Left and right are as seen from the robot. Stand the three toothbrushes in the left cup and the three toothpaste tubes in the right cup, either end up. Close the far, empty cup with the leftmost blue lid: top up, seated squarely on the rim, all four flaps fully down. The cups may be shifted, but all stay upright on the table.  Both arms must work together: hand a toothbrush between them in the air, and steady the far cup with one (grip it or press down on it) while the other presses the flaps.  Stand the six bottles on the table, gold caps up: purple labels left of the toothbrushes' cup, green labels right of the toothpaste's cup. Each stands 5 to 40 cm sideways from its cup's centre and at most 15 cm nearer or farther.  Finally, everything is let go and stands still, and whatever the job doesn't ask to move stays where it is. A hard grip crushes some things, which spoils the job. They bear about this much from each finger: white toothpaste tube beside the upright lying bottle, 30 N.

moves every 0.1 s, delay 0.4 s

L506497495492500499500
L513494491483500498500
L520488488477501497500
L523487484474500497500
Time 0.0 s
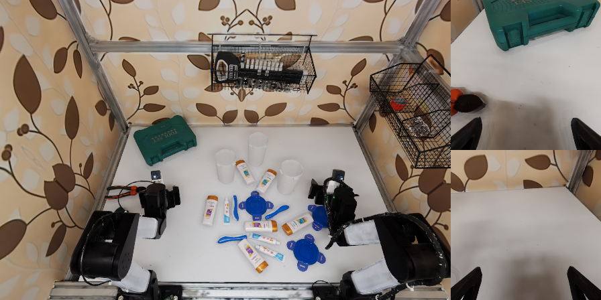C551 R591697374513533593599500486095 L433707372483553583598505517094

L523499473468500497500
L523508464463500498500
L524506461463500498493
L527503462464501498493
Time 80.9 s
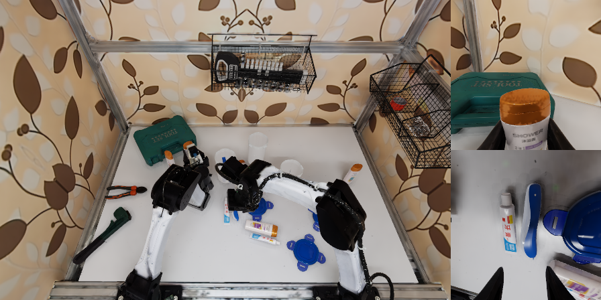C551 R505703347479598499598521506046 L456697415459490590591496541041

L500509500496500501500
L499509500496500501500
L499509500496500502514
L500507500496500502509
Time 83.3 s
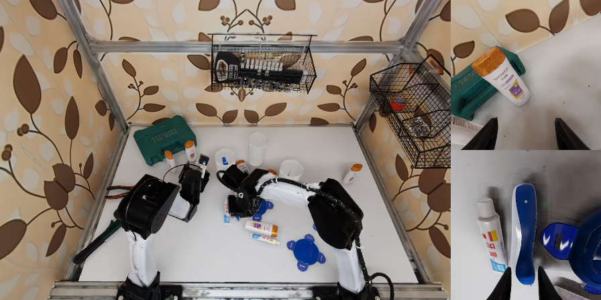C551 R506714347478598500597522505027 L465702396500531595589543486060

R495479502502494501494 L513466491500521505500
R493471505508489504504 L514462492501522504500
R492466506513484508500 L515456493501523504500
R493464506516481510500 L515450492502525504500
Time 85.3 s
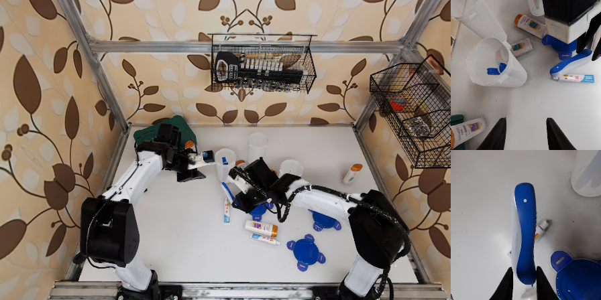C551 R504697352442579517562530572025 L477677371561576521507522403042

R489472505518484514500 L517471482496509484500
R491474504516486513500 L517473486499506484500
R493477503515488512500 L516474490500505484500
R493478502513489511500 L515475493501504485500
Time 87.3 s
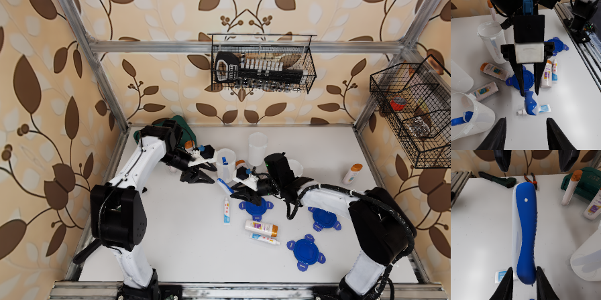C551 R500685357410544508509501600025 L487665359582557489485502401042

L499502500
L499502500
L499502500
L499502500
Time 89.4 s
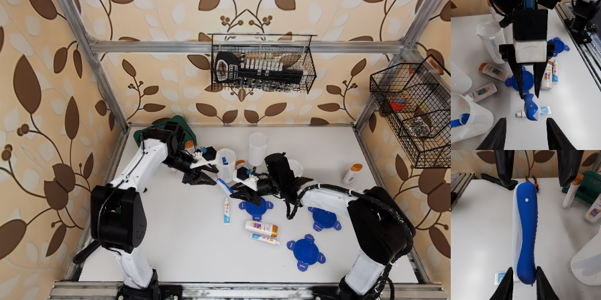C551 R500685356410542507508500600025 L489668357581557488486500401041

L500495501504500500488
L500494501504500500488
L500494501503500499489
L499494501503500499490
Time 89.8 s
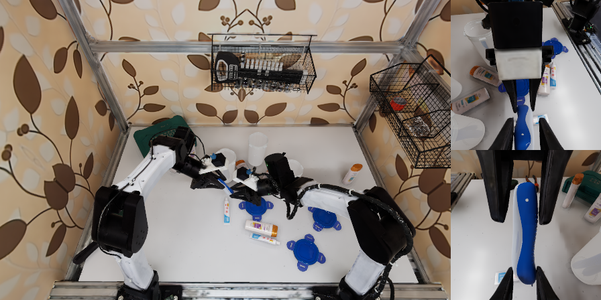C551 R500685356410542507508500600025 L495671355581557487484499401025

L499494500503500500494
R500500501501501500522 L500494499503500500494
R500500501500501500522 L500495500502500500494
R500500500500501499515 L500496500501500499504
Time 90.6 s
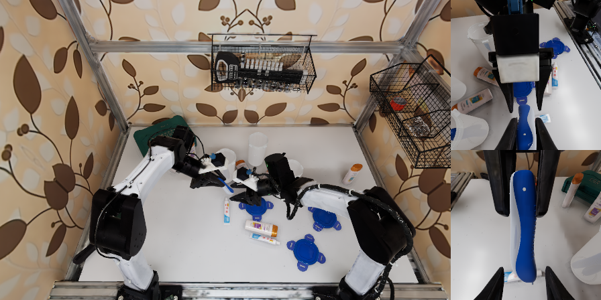C551 R500685357410542507508500600045 L495669355581557489485502401019

R501500496499498500500 L499503496497501501500
R513497498498500499500 L495494497496500501500
R524493499497503498500 L491485498496499501500
R526491502494510497500 L487477511497492502500
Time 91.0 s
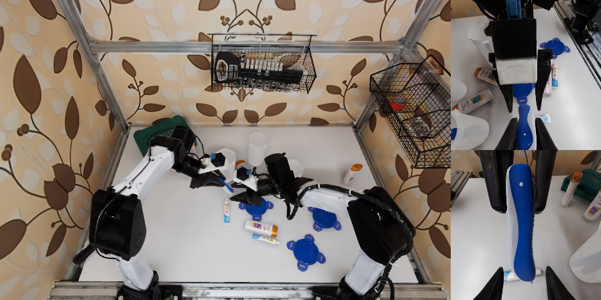C551 R500685357410543508509500600046 L495669355581557489485503401019

R522487502494515496500 L485476521498486504500
R513488502493518495500 L487478531497482506500
R509493502491520494500 L490478538497481508500
R506497501492517495500 L493481536497483507500
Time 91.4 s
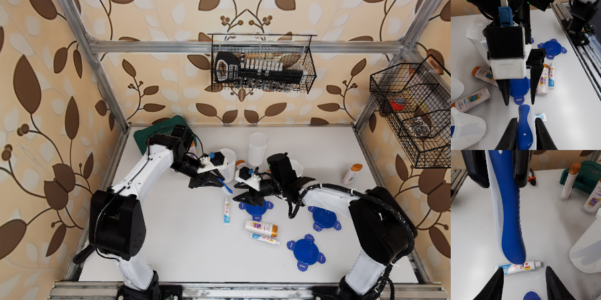C551 R505687358412546509513504599046 L493666354581558488486500401019

R506500501492517495500 L497487539496484508500
R507500502492518495500 L500494540494484509500
R507498502493517495500 L502495540495486508500
R507497502493518495500 L505495542496486508500
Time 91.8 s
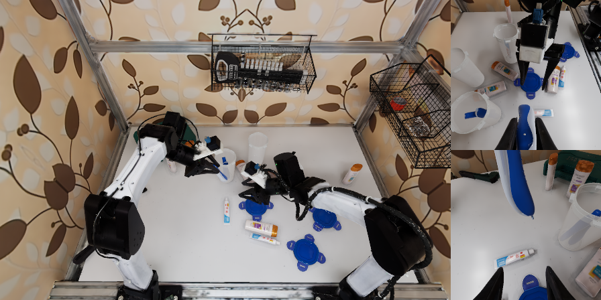C551 R509684359417551521529509595046 L490657363579561501501501400019

R508496503493519495500 L508496541496487509500
R507494504495517495500 L509498537497489508500
R507493506494519495500 L506507532496489508500
R508490508494521495500 L502514528495488509500
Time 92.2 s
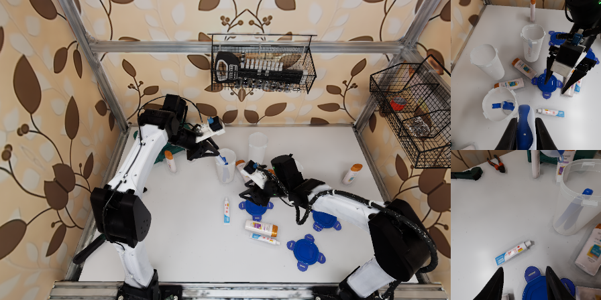C551 R511687359425559529545515588046 L490652375575566511515500401019

R507488510494523495500 L500514521496491507500
R508489510494525494500 L500512514497494505500
R510492510493526494500 L499511507498496503500
R511495509493526493500 L500507506499498502500
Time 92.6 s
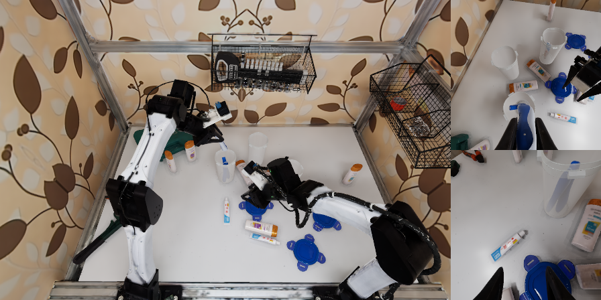C551 R514690359435568535561518577046 L493648386569570518525501403019

R512500509492526493500 L501506506
R512504509491527492500 L501505506
R512506509491526492507 L501505506
R512505508491526492507 L501505505
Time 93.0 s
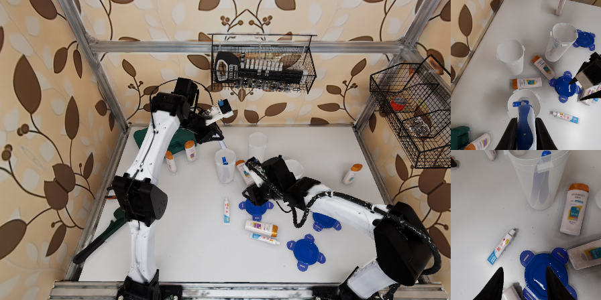C551 R516689360449575542577519561046 L493650389565573520530499405019

R512504508492526493500 L501503503
R512504508492526493500 L501500502
R513505507492526493500 L501498501
R513505507492526493500 L501498501
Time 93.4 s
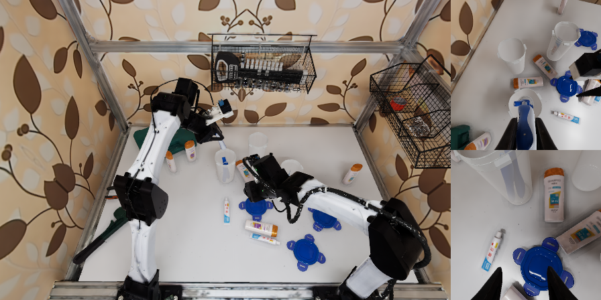C551 R519690362466582545591517538050 L493651390564574520531499405019

R514506507492526493507 L500498501
R514506507492526493507
R516508508492525494500
R518508509492526494500
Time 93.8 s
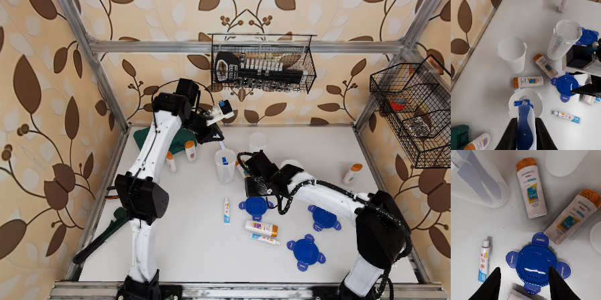C551 R522692365482588544598513514052 L493652390564574520531499405019

R520510510492526495500
R521511512493526495500
R518508508495519496500
R515507506495517496500
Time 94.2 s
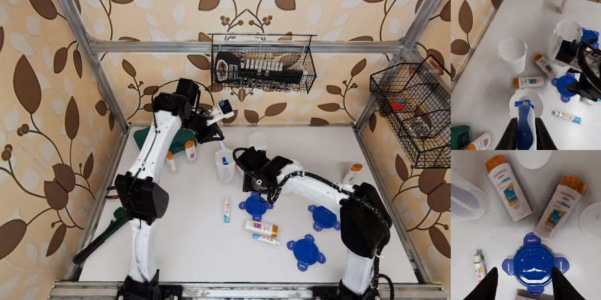C551 R523695367496592539599509489059 L493652390564574520531499405019

R513506505496514497500
R511506507496513497500
R511506505497511497500
R509506503496510497500
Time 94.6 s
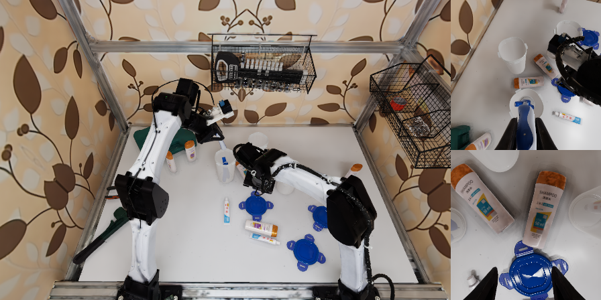C551 R527699371506595532594505467059 L493652390564574520531499405019

R507506502496509497500
R506507503496509498500
R507508502496509498500
R506507500496507498500
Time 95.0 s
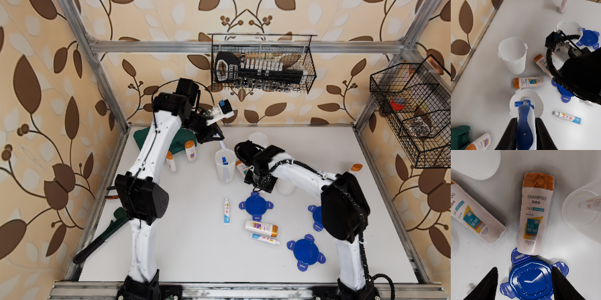C551 R529701372510596527590504456059 L493652391564574520531499405019

R504503499497505498500
R503500499498502499500
R502499499
R502500499
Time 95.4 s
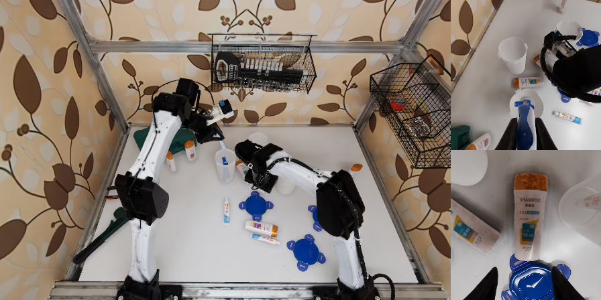C551 R530703374512596524586502448059 L493652391564574520531499405019

R503500499
R502500500
R502500500
hold
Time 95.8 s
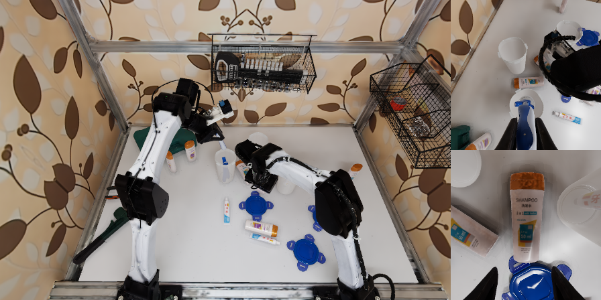C551 R530703373513597523584501446059 L493652391564574520531499405019

hold
hold
hold
hold
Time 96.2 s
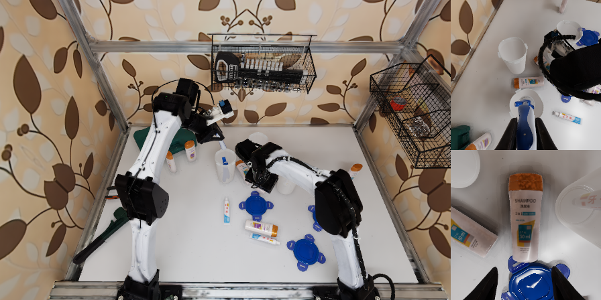C551 R531703373513597522584501446059 L493652391564574520531499405019

hold
R499509506502501500500
R498518511503502501500
R499523510
R501524507
R502523502501501500500
R501521501
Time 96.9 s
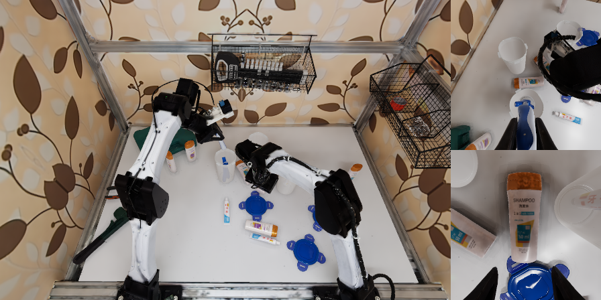C551 R531704374514597522584500446059 L493652391564574520531499405019

R501519500500500499500
R502518499
R502516498500500499494
R503514497500500499494
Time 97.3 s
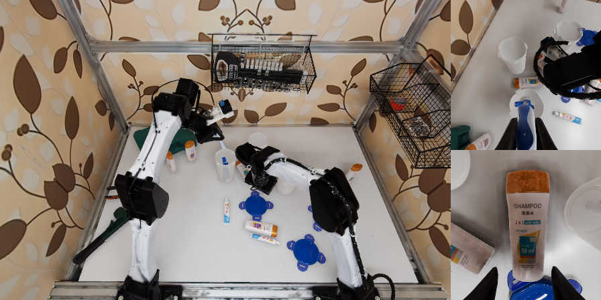C551 R531710375513597522583501445059 L493652391564574520531499405019

R503511497500500499488
R503508498500500499488
R503507498500500499488
R502507498500500499488
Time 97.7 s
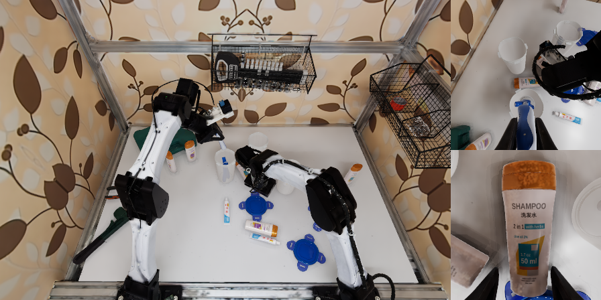C551 R531714375514597522583501445055 L493652391564574520531499405019

R501493503500500499488 L500499501501499500500
R501478508500500499488 L500499503502499501500
R501476509500500499494 L499499503
R500467506504496498494 L501511506502498504500
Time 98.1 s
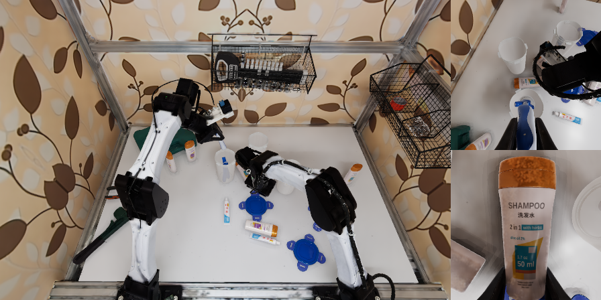C551 R531715375514597522583500445039 L493652391564574520531499405019

R502465498507491496494 L503523509502498507500
R506457491508488492504 L505538509500498510500
R508444488511487491500 L506545508500497512500
R506444491511488492500 L503537508500497511500
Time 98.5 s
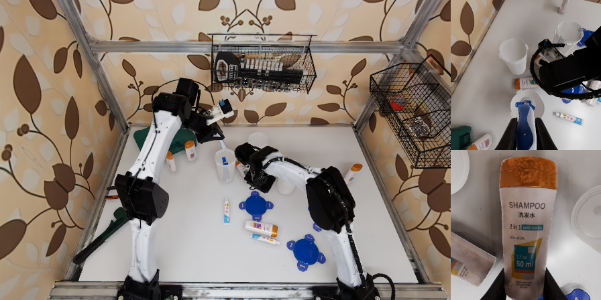C551 R530711378514597522583501444037 L493652391564574521531500405019

R507443489511489493500 L503538507500497511500
R509446487510490493500 L503538508500497511500
R509455487508491493500 L502540507498497511500
R510451485508491493500 L502541505497498510500
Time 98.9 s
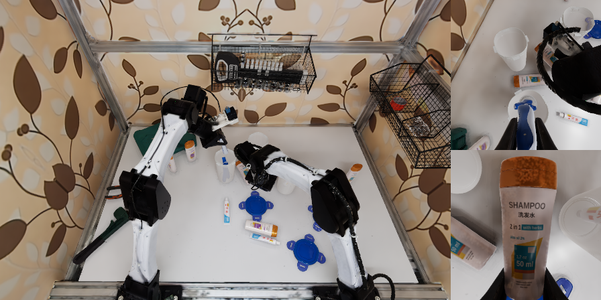C551 R532704376517595527587498451037 L496662392559578519530500405019

R511447484508490493500 L502543505496498510500
R511454486507491494500 L500541504495498509500
R512450486508490494500 L500541503495498509500
R514448485508488494500 L500539502495498508500
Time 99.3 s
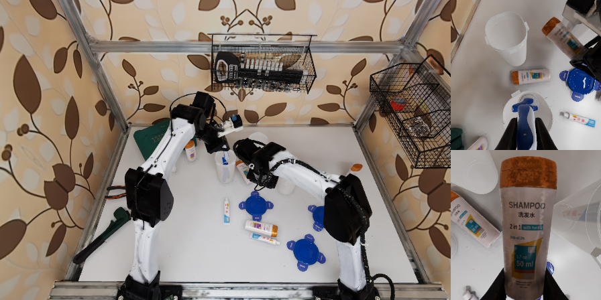C551 R532693373519592534591497458037 L498669392553582519530503405019

R515446484508487493500 L500537502495498508500
R518442484510485494500 L500538502495498508500
R521442485510484494500 L500539502495498508500
R521445486510485495500 L500538501495498508500
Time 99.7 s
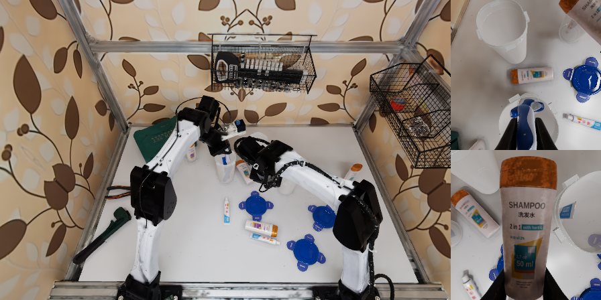C551 R534683369520590539594494465037 L499675393550585518530503405019

R528452490510482495500 L499533500495499507514
R535458493509479495500 L498528498495499506508
R528470497508482496500 L497524498496499506500
R529478506507481498500 L496521498496499506500
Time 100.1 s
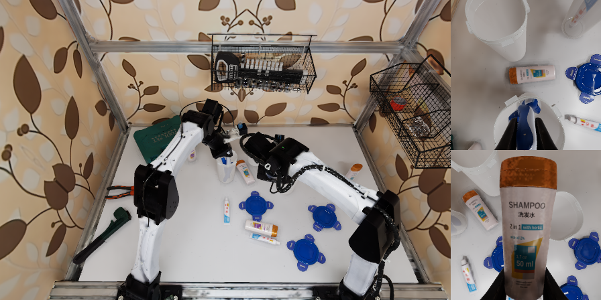C551 R538669365518587546597492477037 L500680393547587517530502405019

R527489512506478499500 L496521497496499506500
R522496511505478499500 L495521497495499506500
R523498515505479500500 L495516496495499506500
R518500518506478500500 L494510496495499506500
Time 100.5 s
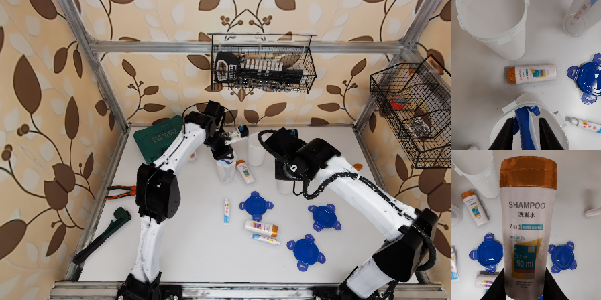C551 R549660362515584552599488492037 L501682393546587516530502405027

R519504520505477500500 L494504496495499505500
R511499517506481501500 L494507497496499505500
R508500517506481501500 L494506496495499505500
R508503519506481501500 L494506496495499506500
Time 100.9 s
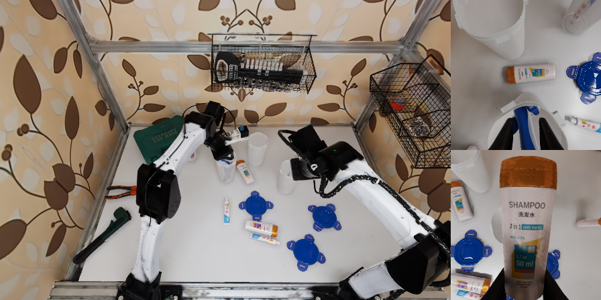C551 R561664365510585551599484507037 L501682393546588515530501405027

R514511521504480500500 L494500498496499505500
R511506518504484500500 L494505498496499505500
R507511520503483500500 L493507497495499506500
R505517522501482500500 L493507497495499506500
